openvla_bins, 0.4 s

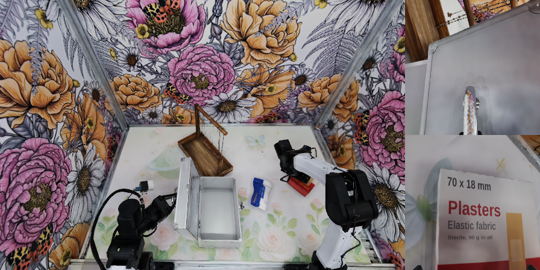R 454 176 912, 62 32 71, 63 34 -70, 78. L -96 226 717, 67 -37 64, 37 -57 -73, 8. Camera 892, -3 -64 -77

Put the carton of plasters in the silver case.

130 132 130 129 128 128 254 128 126 127 130 128 129 0
